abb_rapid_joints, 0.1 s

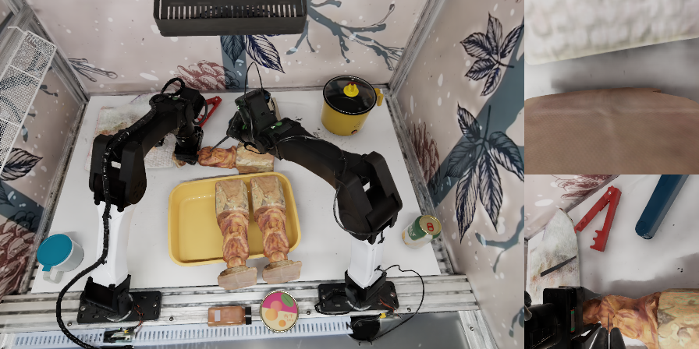R joints 35 108 84 -18 2 54, 439 -1 169, 63 42 -66, -11 -79 -61, 1. L joints -19 135 113 -63 0 -102, 448 145 31, 8 -1 -100, 99 -13 8, 53. Camera -129 -45 883, 50 -3 -86, -4 -100 1
T_ROB_R: MoveAbsJ [35.2,108.2,84.4,-17.9,2.2,53.9], vmax, fine, tool0;
T_ROB_R: g_MoveTo 1.2;
T_ROB_L: MoveAbsJ [-19.5,135.0,113.1,-63.3,-0.3,-102.0], vmax, fine, tool0;
T_ROB_L: g_MoveTo 52.9;

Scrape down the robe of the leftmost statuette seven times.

T_ROB_R: MoveAbsJ [31.2,102.6,77.8,-18.1,-0.9,49.7], vmax, fine, tool0;
T_ROB_R: g_MoveTo 0.0;
T_ROB_L: g_MoveTo 11.9;
